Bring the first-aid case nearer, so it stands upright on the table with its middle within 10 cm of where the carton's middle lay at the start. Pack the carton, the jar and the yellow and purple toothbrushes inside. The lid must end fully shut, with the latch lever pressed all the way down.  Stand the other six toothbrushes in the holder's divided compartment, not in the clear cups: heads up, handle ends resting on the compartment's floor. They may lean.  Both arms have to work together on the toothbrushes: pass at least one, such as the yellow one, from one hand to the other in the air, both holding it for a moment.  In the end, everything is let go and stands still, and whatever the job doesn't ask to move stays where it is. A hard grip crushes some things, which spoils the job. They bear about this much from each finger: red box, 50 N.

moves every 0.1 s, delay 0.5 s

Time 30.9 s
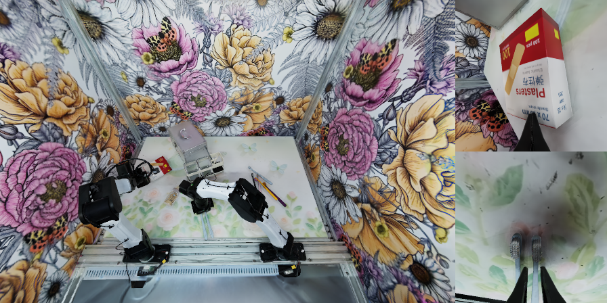C550 R473726335503600495593499537018 L384716388505567574539567437000

L483529473489495500500
L480530471488494500500
L478530469487494501500
L480530470487493501500
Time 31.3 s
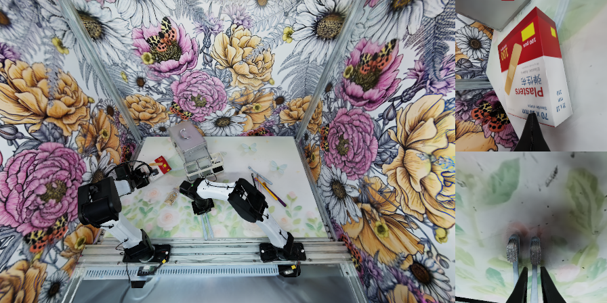C550 R474728335503600495593499537018 L384716387506564576538569439000

L482528471487494501500
L486526473487495501500
L488524475488496501500
L491517479490498500500
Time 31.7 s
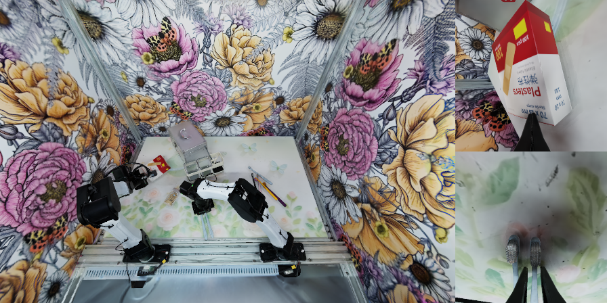C550 R473728335503600495593499537018 L382717386508563578537570440000

L485493496501500504500
L482487499503499505500
L481487499503499505500
L482487501503498505500
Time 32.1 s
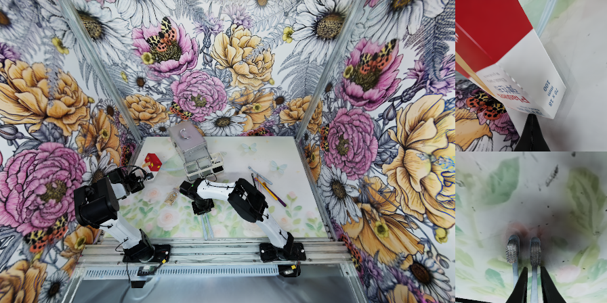C550 R473728335503600495593499537018 L377719382503565576540569439000

L483487502503498506500
L483487503503497506500
L483487503502497506500
L483487503502497506500
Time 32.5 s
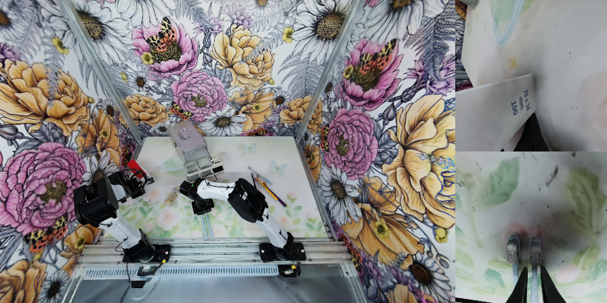C550 R473728335503600495593499537018 L378727376507573568542560432000

L484487503503498506500
L487487505504498505500
L490487508505499505500
L494488510505500504500
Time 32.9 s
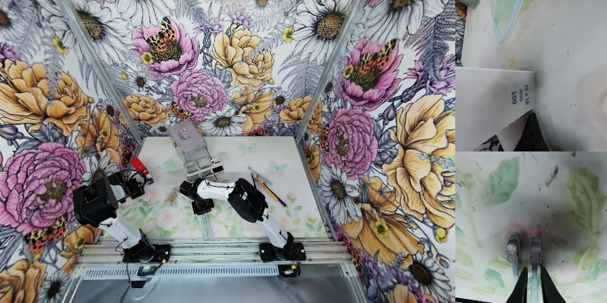C550 R473728335503600495593499537018 L378727375508573568542559431000

L496489510505501503500
L497489510505501502500
L498489510505502502500
L499489510505502501500
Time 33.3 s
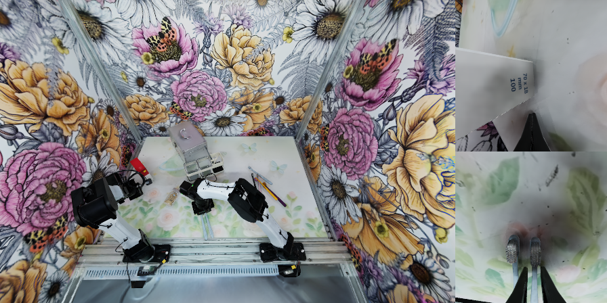C550 R473728335503600495593499537018 L375727373505575566543558431000

L499490509505502501500
L501493507504501500500
L502496504503501500500
L503498502
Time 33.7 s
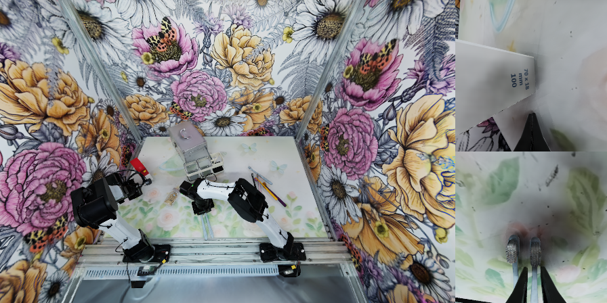C550 R473728335503600495593499537018 L374727373503576565543558431000

L503499501
L503500500
L503502499
L502502498
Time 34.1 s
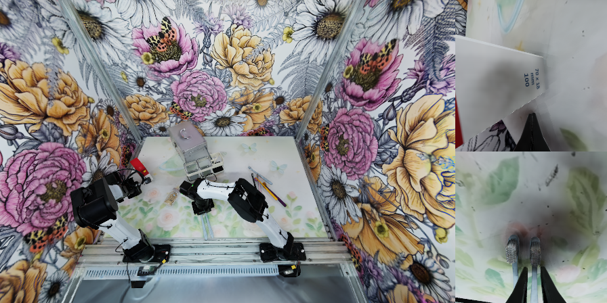C550 R474728335503600495593499537018 L373724375501573568541562433000

L501502498
L501502498
L501502498
L501502498
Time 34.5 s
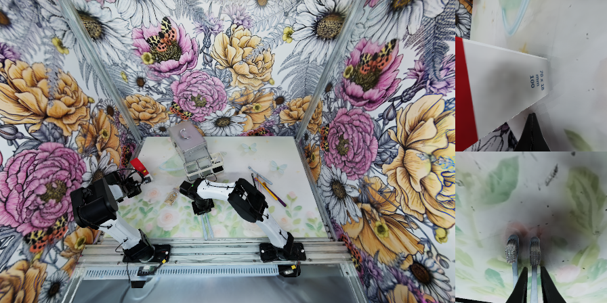C550 R474728334503600495593499537018 L373724376501572569540563434000

L501502498
L501502498
R500500500501500500482 L497490495
R500500500500500500482 L494478493
R500500500500500500494 L494464494499495497500
L492457496498490495500
L494464497497489494500
R501478501 L495465495495484492500
R501456501501500500496 L497466493492479490500
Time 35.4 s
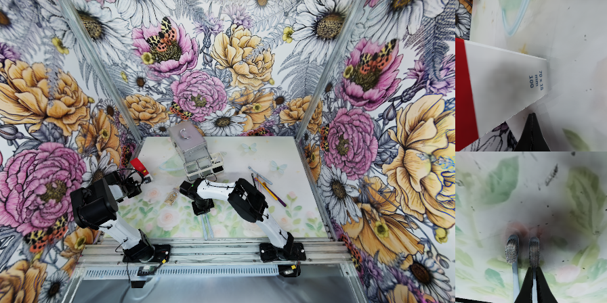C550 R474728334503600495593499537006 L374723375502572569541562434000

R504440511508500504496 L497459494492475488500
R506431520514500508496 L496452496492474488500
R513433528520500510496 L495456495492472488500
R516439535524499511496 L496463493491471487500
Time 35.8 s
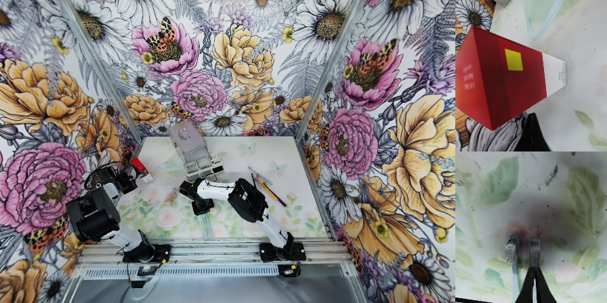C550 R474728334503600495593499537005 L372709375499570572546564438000

R519451537524499510496 L498477493490472487500
R515457539525499510496 L498484494490472488500
R507465533521498509496 L497492494492477491500
R504462533522498511496 L496498497492478491500
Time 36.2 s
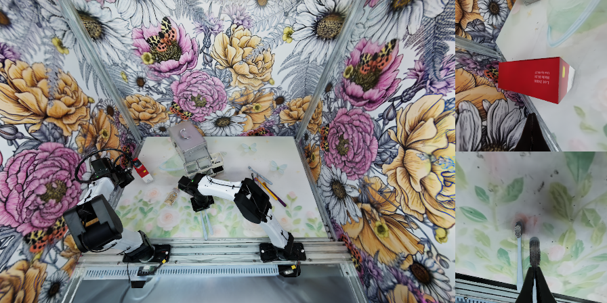C550 R474715336500600500593500537005 L371693375492572569565556448000

R505458534523498512496 L495503500492477491500
R505462530521498510496 L494503502493480493500
R505456534523499512496 L495504505494479494500
R504454535524498512496 L495505505494478493500
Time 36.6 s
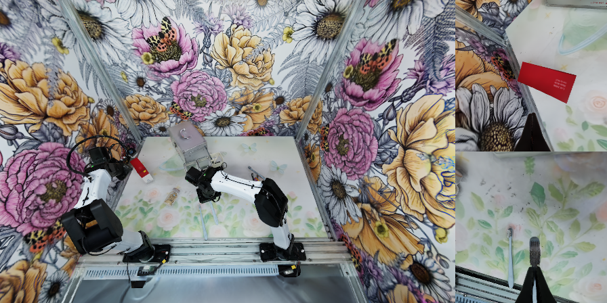C550 R480703344493598517593501536005 L372683376486576564580546462000

R504460531521499511496 L494505506494481495500
R504455533523499512496 L494504506495480494500
R504451535524499513496 L494505506494478494500
R504456530522499511496 L495504505495481495500
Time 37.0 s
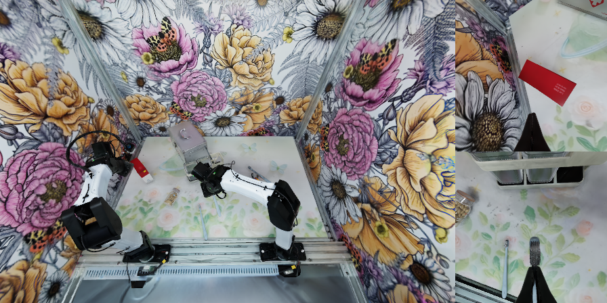C550 R483695351486594532593501538005 L373681376483580557590537476000

R505451533524499512496 L495505506495480495500
R505448533525499513496 L495506505494478494500
R504453529523499512496 L494505505494481495500
R505448532524499513496 L495505506494480495500
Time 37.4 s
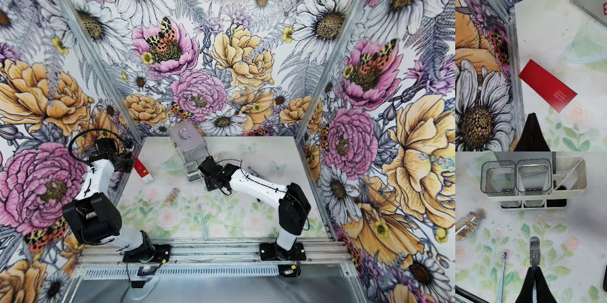C550 R486688358478586545592503539005 L373682378480584551595529490000

R505445533526499514496 L496506504494479495500
R504449529523499512496 L496506504494481496500
R505445529525498513496 L496507504494480495500
R504441529526498514496 L496507504493479494500
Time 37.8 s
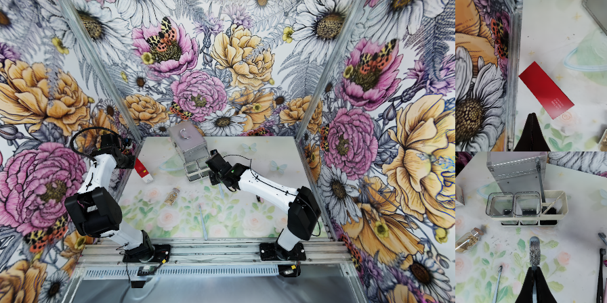C550 R489679367471575559591504541005 L374683381479587545598519509000

R504446524524498513496 L495506504494482496500
R505441526525498514496 L496507504493481496500
R504438527527497515496 L498508503492479495500
R504442523524497514496 L497507503493482496500
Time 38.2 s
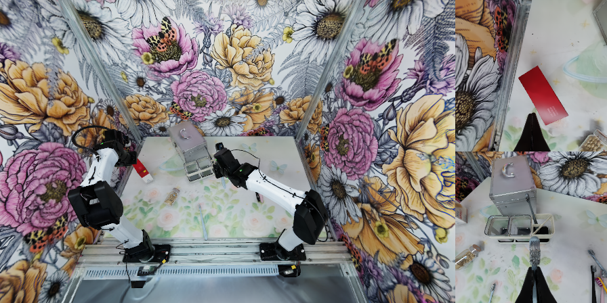C550 R492673374466564569591504541005 L375683383478589540596513523000

R501443528525497514496 L497508502493481496500
R497443532525496514496 L497509500492480495500
R495449530523497512496 L497508501492482496500
R487463534518497510496 L497509502492481495500
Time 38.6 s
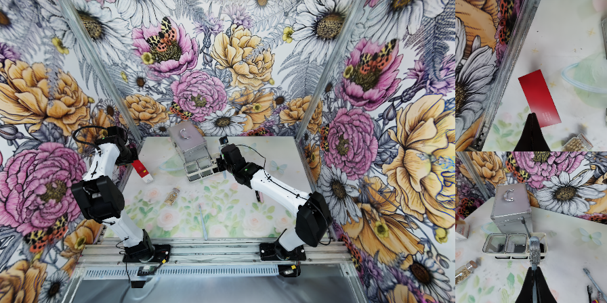C550 R495664383461549578591504542005 L375683385480592533591506541000

R479468536516497508496 L499511501491479494500
R480465529515497508496 L499510500492483495500
R481467528513498507496 L499510498493489497500
R484467526512499507496 L500510494493494499500
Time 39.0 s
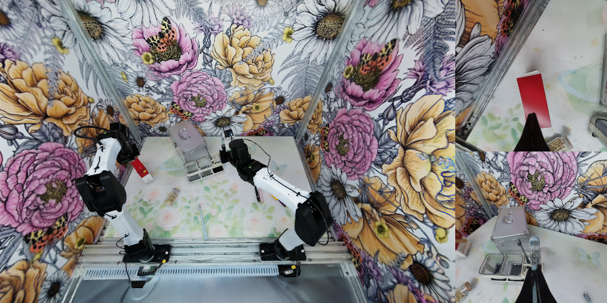C550 R497656392457532585590506543005 L375683388481594528583500556000

R483467527512499507496 L499508495494497501500
R489471519511499506496 L498507498495499501500
R491474516510499505496 L497508499495500502500
R492472515510499505496 L497507499496500502500
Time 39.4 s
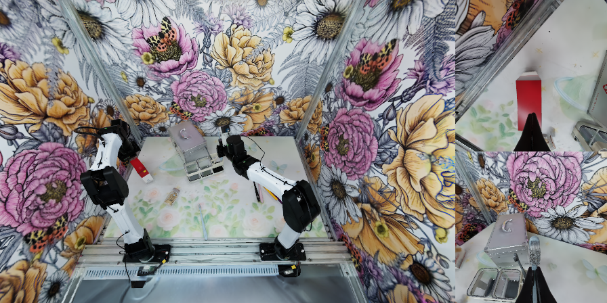C550 R492657402456527585589505545005 L375684390484596522572496570000

R491470516510499506496 L497505498497500502500
R492471515510500506496 L497501498
R493473513509500505496 L497499499
R494472512509500505496 L498499500
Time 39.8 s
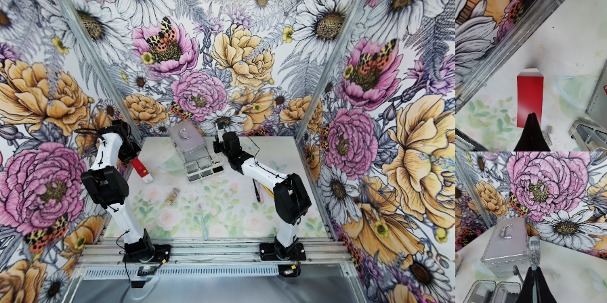C550 R487658408455525586589506545005 L376684389485597519569496572000

R494472511509499505496
R494473511509499505496
R495475510508500505496
R497475508508500505496
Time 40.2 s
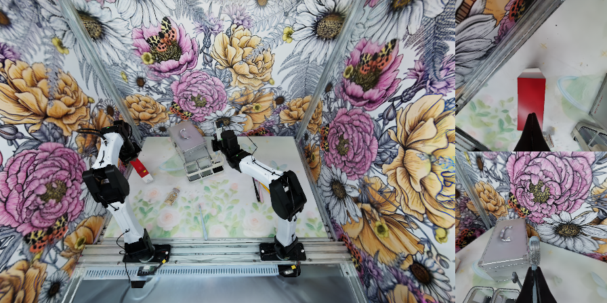C550 R485658412455524586589506545005 L375686389484597517569499573000

R498473506508500505496
R499472504509500505496
R499472504509500505496
R499473504508499505496
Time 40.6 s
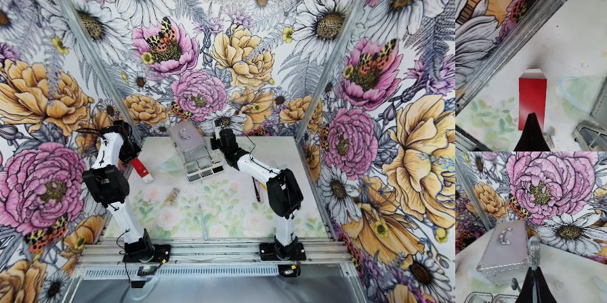C550 R483658414454524586589506546005 L375686389483597517569500573000

R499475504508499504496
R500480503506500503496
R499489501504500502496
R499497499
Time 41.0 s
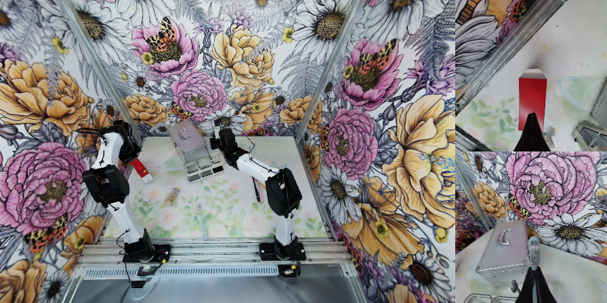C550 R483658415454523586589506546005 L375686389483597517569500573000

hold
R500502499
R499503499
R500504499
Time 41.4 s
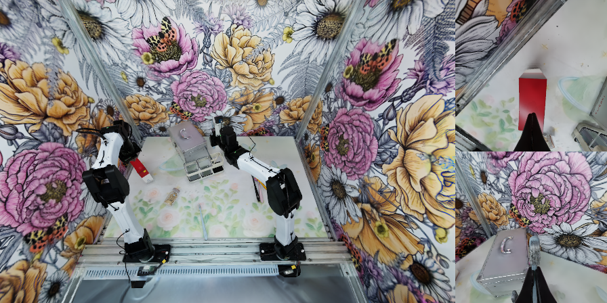C550 R483652416454516587589506546005 L375686389483597517569500573000

R500503499
R501503500
R500504499
R500503499
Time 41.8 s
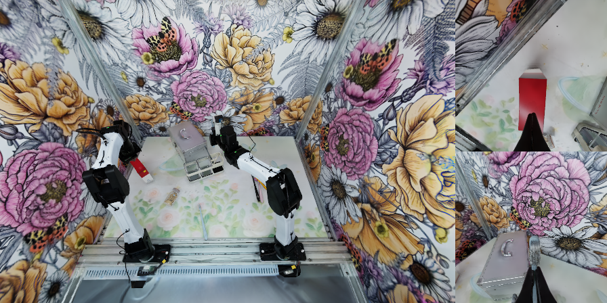C550 R482651416454514587589506546005 L375686389483597517569500573000

R500503499
R501503500
R500516498 L500500500500500500540
R500530497 L500500500500500500540
R500540496 L500500500500500500540
R500540496 L500500500500500500540
R498535497 L501509498500502500534
R497533497503500503496 L501518496500504500515
R496533497503500503496 L501529495500504500500
R496532496504500503496 L501528497502503500500
R496529496504500503496 L500520503505502501500
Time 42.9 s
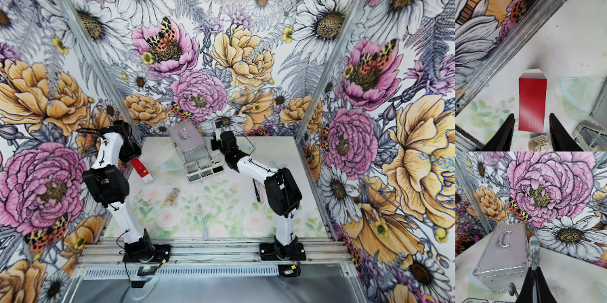C550 R483661415454518587589506546005 L375686389483597517569500573054

R496525497504501503496 L499511506508501502500
R497519498504501503496 L498507506508500502500
R497508498504501503496 L499500505507500502500
R498507498503501503496 L499493505507500501500
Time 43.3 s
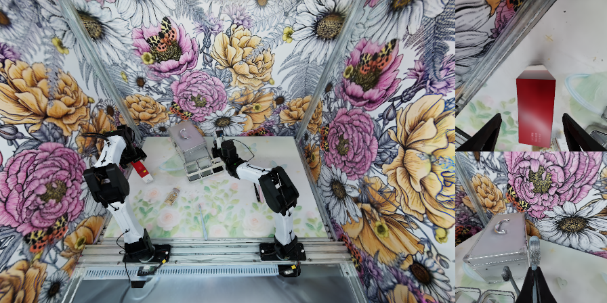C550 R484675414454520586588505546005 L376695387485598511571503570079

R498506498503501503496 L499489504506500501500
R499510498 L500489501505500501500
R499514498 L500489499504500501500
R499513498 L500490499504500501500
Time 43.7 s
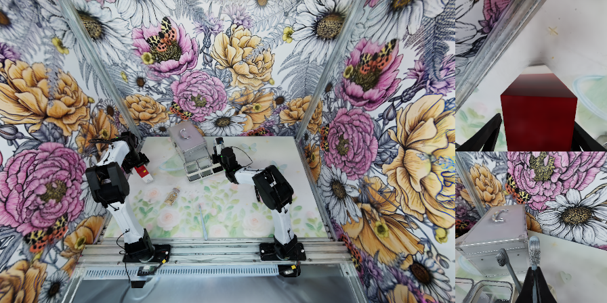C550 R483685413453519586588505547005 L376704386485598511572503570079

R499511498 L500490499503500500500
R498510497 L500494500
R498510497
R498508498
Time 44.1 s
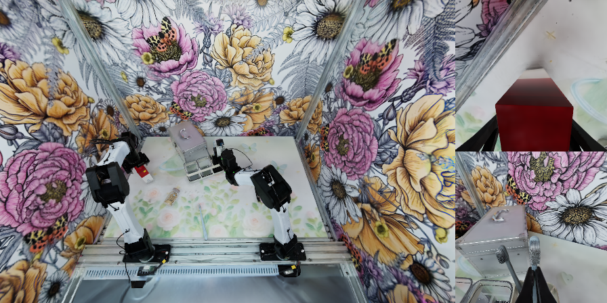C550 R483686412453516587588506547005 L376704388484598514572502570079

R499505498
R500504498
R500503498
R499504498
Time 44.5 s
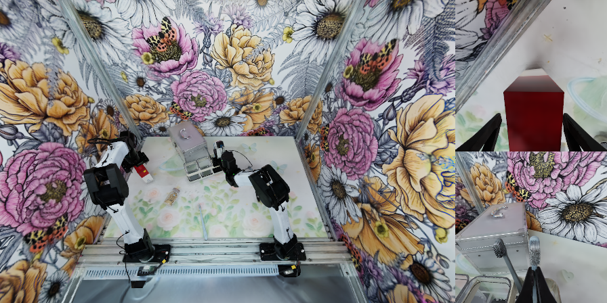C550 R483689412453516587588506547005 L376701388484597517572500569079

R499503499
R499503499
hold
hold
